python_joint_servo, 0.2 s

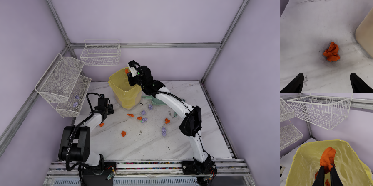R joints 41 126 127 -18 2 0, 494 126 329, 74 60 -29, 63 -78 0, 8. L joints -4 86 44 -8 -13 -9, 383 317 84, 65 18 -74, 20 -98 -6, 76. Camera -127 61 904, 63 -1 -78, -1 -100 0
right.servo_j([0.717, 2.203, 2.225, -0.320, 0.030, 0.006])
right.gripper.move(0.008)
left.servo_j([-0.061, 1.508, 0.776, -0.139, -0.233, -0.160])
left.gripper.move(0.076)

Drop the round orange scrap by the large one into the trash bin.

right.servo_j([0.705, 2.228, 2.244, -0.228, 0.002, -0.005])
right.gripper.move(0.004)
left.servo_j([-0.067, 1.546, 0.765, -0.057, -0.196, -0.194])
left.gripper.move(0.077)
